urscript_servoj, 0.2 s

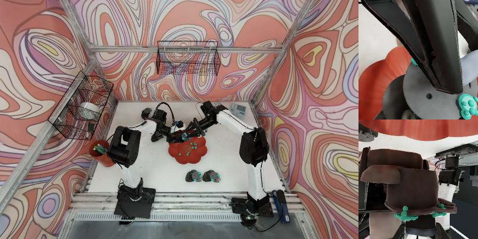R joints 31 125 107 -63 -66 98, 303 60 189, -41 82 -40, -88 -47 -4, 30. L joints -13 101 61 -28 57 61, 320 87 120, 2 -86 -51, -100 -6 6, 56. Camera -143 55 895, 61 7 -79, 10 -99 0
servoj([0.5484, 2.1766, 1.8711, -1.0909, -1.1494, 1.7148]) # right
rq_move(175) # right
servoj([-0.2229, 1.7569, 1.0661, -0.4968, 0.9889, 1.0582]) # left
rq_move(102) # left

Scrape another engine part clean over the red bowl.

servoj([0.5246, 2.2104, 1.8021, -1.0461, -1.1424, 1.6988]) # right
rq_move(255) # right
servoj([-0.2228, 1.7572, 1.0660, -0.4983, 0.9863, 1.0606]) # left
rq_move(212) # left
